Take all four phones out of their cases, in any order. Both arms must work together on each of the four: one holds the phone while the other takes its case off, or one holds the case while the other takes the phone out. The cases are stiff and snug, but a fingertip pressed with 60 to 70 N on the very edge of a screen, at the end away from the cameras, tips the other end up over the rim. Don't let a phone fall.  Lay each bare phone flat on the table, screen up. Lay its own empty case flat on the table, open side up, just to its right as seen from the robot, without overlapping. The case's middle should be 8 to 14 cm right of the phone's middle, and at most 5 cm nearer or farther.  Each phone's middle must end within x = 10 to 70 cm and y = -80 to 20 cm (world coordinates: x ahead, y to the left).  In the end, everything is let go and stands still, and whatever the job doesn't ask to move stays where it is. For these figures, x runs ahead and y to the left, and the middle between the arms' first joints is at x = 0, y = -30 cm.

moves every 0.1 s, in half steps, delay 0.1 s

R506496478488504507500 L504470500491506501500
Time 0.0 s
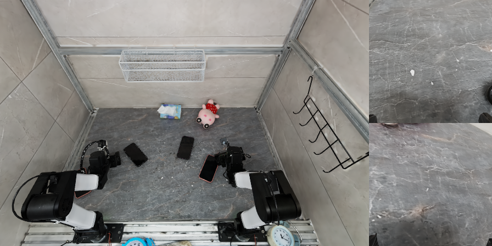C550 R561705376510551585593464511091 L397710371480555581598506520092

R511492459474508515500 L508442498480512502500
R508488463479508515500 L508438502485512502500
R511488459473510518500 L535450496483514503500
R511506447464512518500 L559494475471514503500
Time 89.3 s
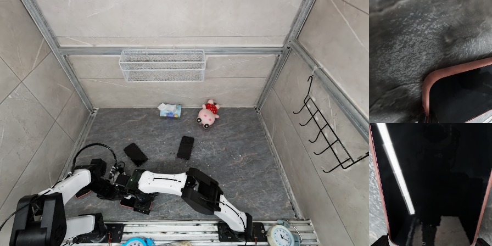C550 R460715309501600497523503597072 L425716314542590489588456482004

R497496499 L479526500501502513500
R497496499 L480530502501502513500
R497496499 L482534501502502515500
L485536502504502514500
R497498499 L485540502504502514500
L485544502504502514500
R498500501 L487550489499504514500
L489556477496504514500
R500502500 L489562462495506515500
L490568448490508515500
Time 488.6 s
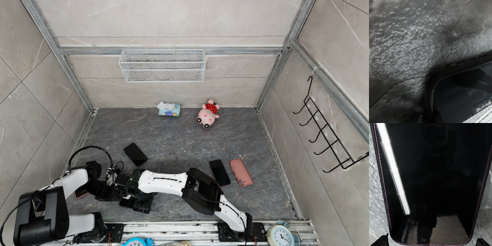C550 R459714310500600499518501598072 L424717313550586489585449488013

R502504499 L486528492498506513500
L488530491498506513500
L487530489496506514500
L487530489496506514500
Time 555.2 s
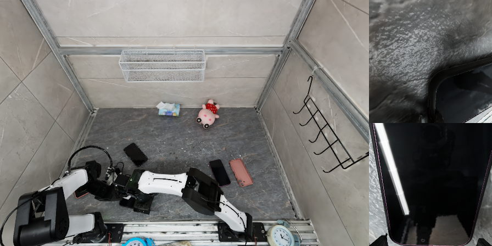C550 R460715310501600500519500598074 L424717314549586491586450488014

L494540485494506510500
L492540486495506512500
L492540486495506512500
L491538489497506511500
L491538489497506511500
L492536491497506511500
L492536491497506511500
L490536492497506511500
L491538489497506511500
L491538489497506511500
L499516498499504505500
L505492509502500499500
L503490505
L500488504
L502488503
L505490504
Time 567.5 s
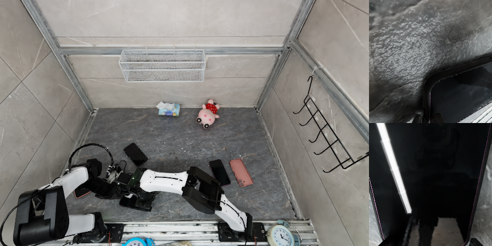C550 R460715311499600498520502598068 L424715315549586490585449486013

R496490500502498499510 L495494496
R497490499 L496496498
R497490499
R497490499
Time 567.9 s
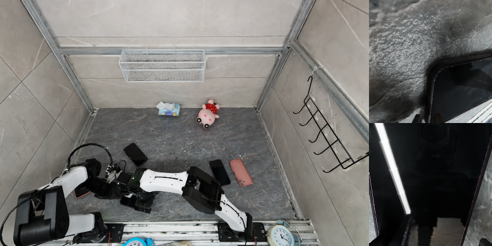C550 R460715312499600499520501598078 L424714315550586489585449487013

R497492499
R499496498
hold
hold
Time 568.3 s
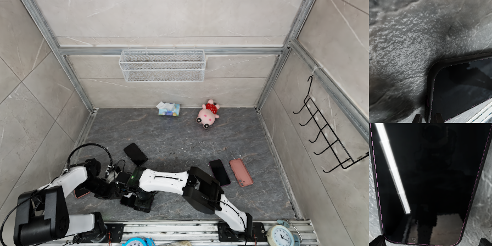C550 R460714311500600499520501598078 L424714315550586489585449486013

hold
hold
hold
hold
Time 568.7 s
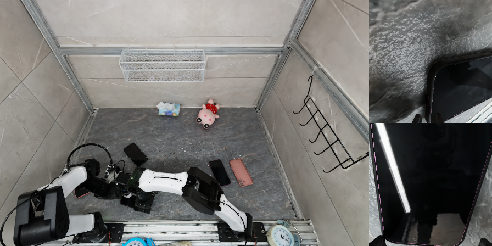C550 R460714311500600499519501598078 L424714315550586489585449486013

R499500498501504502500 L503504501498504501500
R500500496501508502500 L506508503498508501500
R500502493501512502500 L507510505498512501500
R501502490500516500500 L510514506498514501500
R505502493500514500500 L506512506500510500500
R506502494500510500500 L501510506501506502500
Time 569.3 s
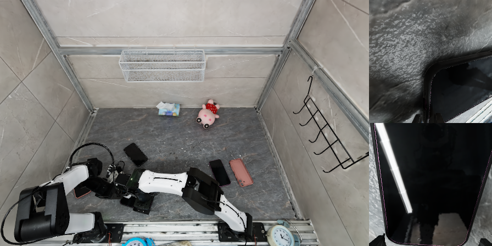C550 R460714310500600499522501597078 L425715315550585486584448483013

R506502499500508500500 L500506507
R506502499 L500506507
R506502499 L500506504
R506502499 L500506504
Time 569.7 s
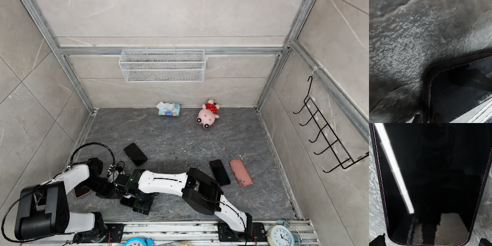C550 R460714310500600499524501597078 L425715315550585486584448482013

R506500499 L499506503
L499504503
R498494501
R498492501
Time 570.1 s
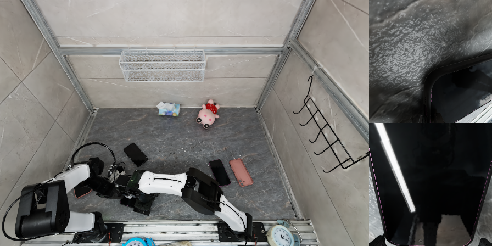C550 R461715310502600499526501597078 L425716316550586485584448481013

R498492501
R498492501
R498492501
R498494501
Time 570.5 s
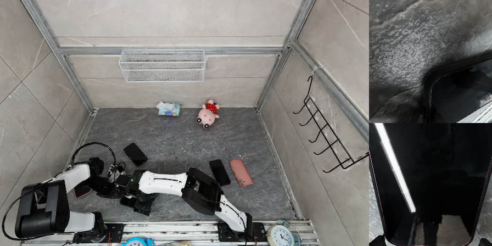C550 R461715309501600499527501596078 L425716316550586486584448481013

R498494501
R498494501
R498494501
R498496501
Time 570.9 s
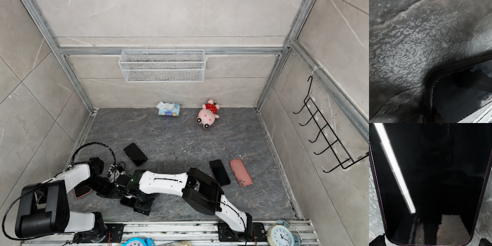C550 R461715310500600499527501596078 L425716316549586485584449481013

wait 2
L502502499
L503502498
L500512496501502502500
L497518495499502503500
L496524493499502505500
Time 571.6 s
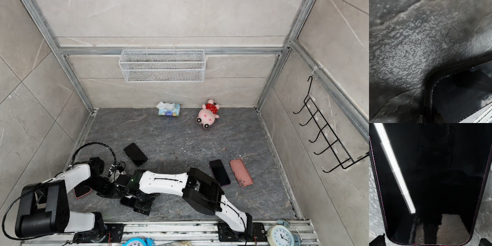C550 R461715310500600499527501596078 L425716316549586486584449481013

R496498500 L497520488
L496524486499504505500
L495528484499504505500
L493534483498504508500
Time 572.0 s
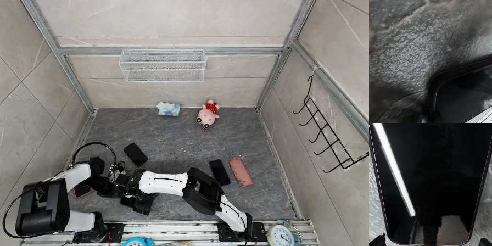C550 R460714310500600499527501596078 L425717316548586485584450481013

L493538481496506509500
L493538481496506509500
L493538481496506509500
L493536481498506508500
L494536482498504508500
L493536481498504508500
L493536481498506508500
L493536481498506508500
L493536481498506508500
L495516491498502504500
L498498501498500501500
L494494501500500500500
L493492504501500497500
L496494500
L500496493
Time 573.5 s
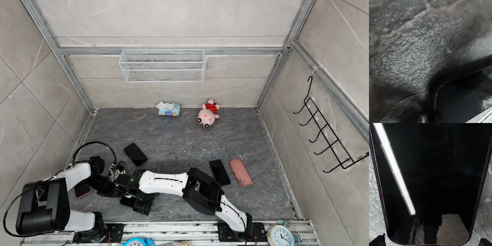C550 R460714310500600499527501596078 L425716317548587486584450481013

L503500489
L506502490
L507506489
L509510488
L509510488
L508510486
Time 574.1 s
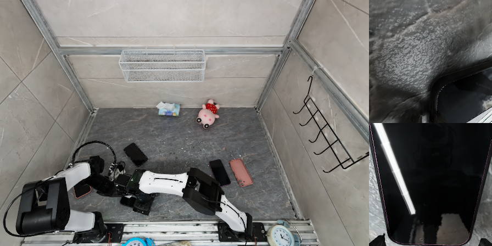C550 R460714310500600499526501596078 L425717318548587486584450480013

L506508487
L506506487
L506506487
L506506487
L505506488
L505506488
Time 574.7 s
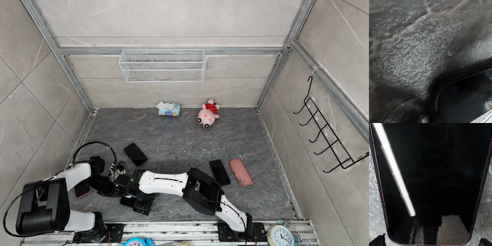C550 R460714310500600499526501596078 L425717318548587486584450480013

L505506488
L505506488
L501496495
L497488502
L500486496
L503486489
L505488485
L505492488
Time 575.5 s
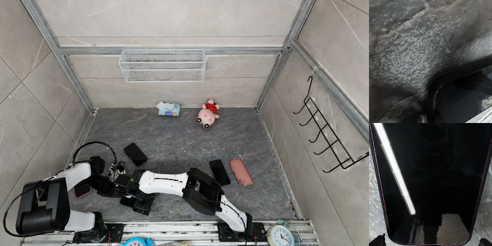C550 R460714310500600499526501596078 L425716317548586485584450481013

L504498491
L503500489
L502498492
L503498494
